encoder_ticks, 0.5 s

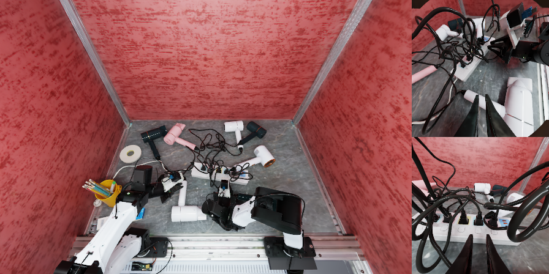R joints 70 114 38 29 77 39, 265 -57 73, 97 -18 -15, -17 -98 12, 22. L joints -8 53 27 -23 43 45, 219 158 140, 38 -74 -56, -91 -39 -10, 13. Camera -90 44 877, 62 0 -78, 0 -100 0
2848,3340,2481,2381,2928,2495,22,1962,2650,2355,1789,2539,2558,13

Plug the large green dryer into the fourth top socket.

2871,3214,2474,2199,2852,2585,21,1962,2650,2355,1789,2539,2558,13
